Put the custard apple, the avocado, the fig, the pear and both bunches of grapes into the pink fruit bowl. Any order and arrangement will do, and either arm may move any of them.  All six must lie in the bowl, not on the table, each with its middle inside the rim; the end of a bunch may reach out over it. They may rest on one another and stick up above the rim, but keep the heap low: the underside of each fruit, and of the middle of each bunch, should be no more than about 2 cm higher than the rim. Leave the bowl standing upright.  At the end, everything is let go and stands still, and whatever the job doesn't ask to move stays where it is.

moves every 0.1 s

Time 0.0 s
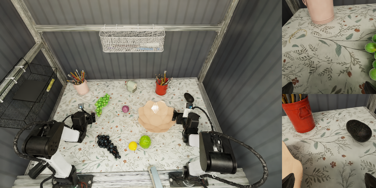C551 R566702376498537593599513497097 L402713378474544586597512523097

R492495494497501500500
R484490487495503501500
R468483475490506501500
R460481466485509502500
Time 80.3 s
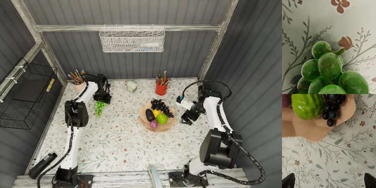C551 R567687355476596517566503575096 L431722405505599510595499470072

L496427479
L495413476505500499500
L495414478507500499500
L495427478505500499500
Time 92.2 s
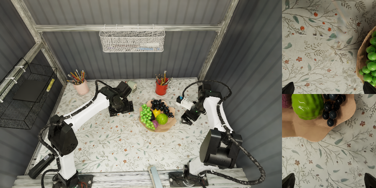C551 R567687355476596517566503575096 L474689363515596523597481517095

hold
hold
hold
hold
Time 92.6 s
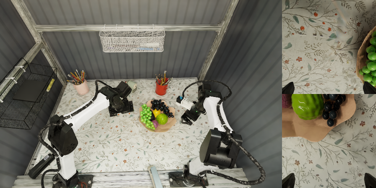C551 R567687355476596517566503575096 L474689363515596523597481517095

done
